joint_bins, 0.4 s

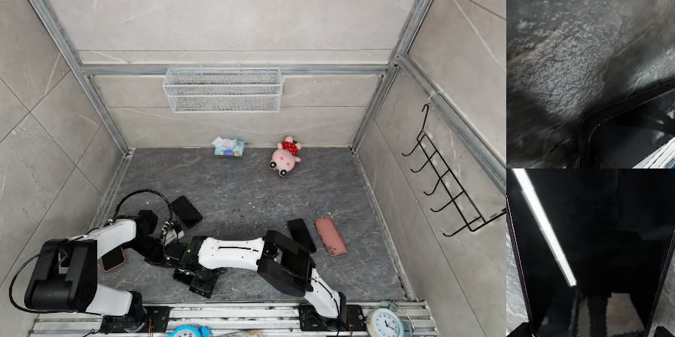R joints 75 123 92 -61 0 3, 111 81 25, 0 -2 -100, 94 -33 0, 74. L joints -2 85 37 -53 31 20, 161 213 22, -19 -51 -84, -27 -79 54, 12. Camera -117 -57 888, 64 -1 -77, -1 -100 0

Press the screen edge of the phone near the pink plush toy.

127 128 131 126 127 127 199 128 128 128 128 128 128 32
